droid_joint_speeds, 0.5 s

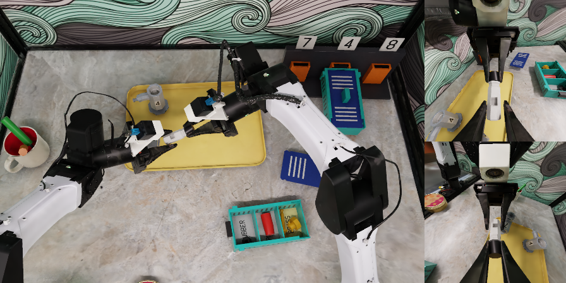R joints 26 128 115 -58 -62 -80, 367 45 195, -25 86 -45, 91 37 19, 19. L joints -11 89 44 18 51 34, 352 93 177, 37 -88 -29, -92 -33 -19, 31. Camera 3 2 901, 43 -1 -90, 0 -100 0

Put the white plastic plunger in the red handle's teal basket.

[0.00, 0.00, 0.01, 0.00, 0.00, 0.00, 1.00, 0.00, 0.00, 0.00, 0.00, 0.00, 0.00, 0.67]
